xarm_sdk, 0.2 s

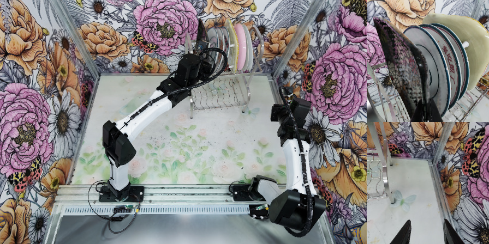R 327 -408 253, 83 -26 -49, -17 -96 22, 40. L 451 -70 397, 85 -49 -19, -50 -87 0, 8. Camera -153 30 951, 50 -1 -87, -1 -100 1
right.set_servo_cartesian([326.9, -408.0, 252.9, 155.7, -57.5, 11.1])
right.set_gripper_position(364)
left.set_servo_cartesian([451.1, -70.0, 396.6, -179.5, -79.0, -30.2])
left.set_gripper_position(69)

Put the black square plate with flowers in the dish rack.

right.set_servo_cartesian([326.8, -408.0, 253.0, 155.6, -57.6, 11.2])
right.set_gripper_position(370)
left.set_servo_cartesian([450.3, -69.3, 398.4, -180.2, -79.4, -29.5])
left.set_gripper_position(176)
